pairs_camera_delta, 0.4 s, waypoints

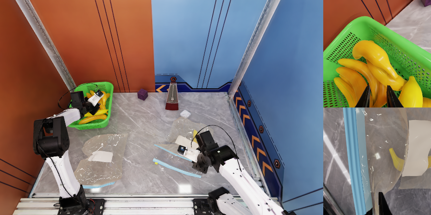R 162 259 783, -19 38 90, 40 -81 43, 7. L -412 -26 1041, 14 -22 96, 76 65 4, 25. Camera 880, 0 -65 -76

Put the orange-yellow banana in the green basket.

R: position x=+0 y=-1 z=+0 rotation rx=+0.4 ry=-0.1 rz=+0.2 grip=-7 | L: position x=-4 y=-40 z=-77 rotation rx=+2.8 ry=-0.3 rz=+1.1 grip=+1
